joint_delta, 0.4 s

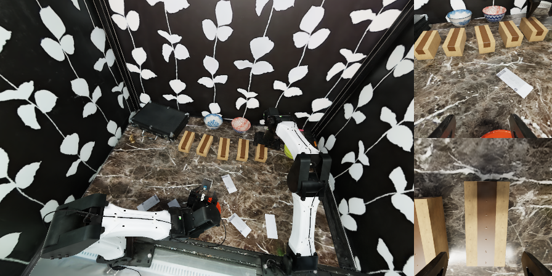R joints 8 132 120 -64 4 15, 504 -258 87, 25 -5 -97, -17 -98 1, 76. L joints -73 84 37 4 -52 -33, 222 21 119, 88 -21 -44, -25 -97 -4, 60. Camera -61 19 797, 64 2 -77, 7 -100 3

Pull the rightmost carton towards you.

R497506505493497502499 L479529518493479473500
